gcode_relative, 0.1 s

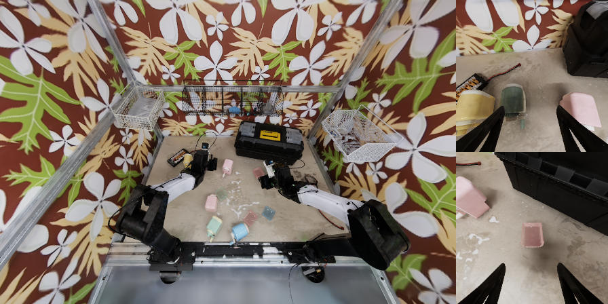R 348 -151 82, 65 24 -72, 34 -94 0, 77. L 442 176 126, 83 -10 -55, -12 -99 0, 79. Camera -44 63 795, 63 0 -78, 0 -100 0

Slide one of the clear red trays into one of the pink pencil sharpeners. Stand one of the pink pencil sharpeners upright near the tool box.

T1 G91 G1 X0.0 Y0.0 Z0.0 A0.0 B0.0 C0.0 S76.9
T2 G91 G1 X-7.7 Y-12.2 Z-2.4 A0.0 B0.3 C-1.5 S78.9
